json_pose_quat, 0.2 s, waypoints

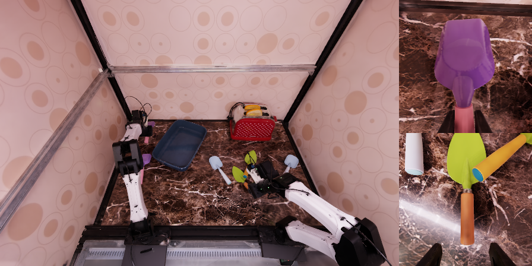R 198 -211 87, 29 13 -95, 41 -91 0, 53. L 580 412 65, 52 3 -85, 5 -100 0, 19. Camera -120 67 905, 64 0 -77, 0 -100 0
{"right": {"position": [0.198, -0.211, 0.087], "rotation": [0.034, -0.965, -0.208, -0.157], "gripper": 0.053}, "left": {"position": [0.580, 0.412, 0.065], "rotation": [0.008, -0.962, -0.022, -0.271], "gripper": 0.019}}

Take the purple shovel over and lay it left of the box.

{"right": {"position": [0.199, -0.211, 0.075], "rotation": [0.034, -0.965, -0.208, -0.156], "gripper": 0.054}, "left": {"position": [0.581, 0.411, 0.057], "rotation": [0.007, -0.960, -0.017, -0.280], "gripper": 0.000}}
